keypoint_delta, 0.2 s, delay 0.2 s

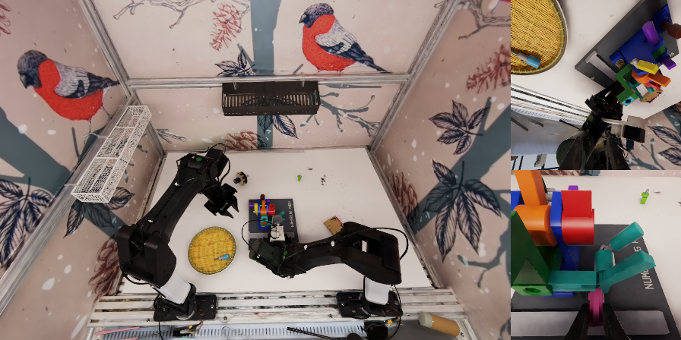R 68 826 368, 1 51 86, 100 -1 0, 11. L -84 667 366, 42 90 -10, 65 -21 73, 22. Camera 883, -1 77 64, 100 1 0

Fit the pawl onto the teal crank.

R502496502495504497486507497 L500500500497501497503499503
